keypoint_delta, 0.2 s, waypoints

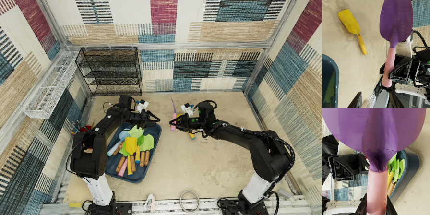R 51 706 478, -93 31 18, 33 94 9, 23. L -36 696 484, 91 40 8, 41 -91 -9, 43. Camera 876, -1 77 64, 100 1 0

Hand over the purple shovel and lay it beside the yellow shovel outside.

R519492504531581497525533493 L490486468492540505468537499
